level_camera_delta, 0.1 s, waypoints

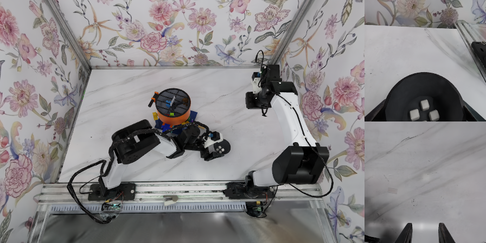R 309 701 496, -1 91 42, 100 0 3, 30. L 178 839 346, 95 32 3, 3 -2 -100, 79. Camera 903, 0 87 50, 100 0 0

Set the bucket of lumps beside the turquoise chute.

R500501500500500500499 L500414545503497504459
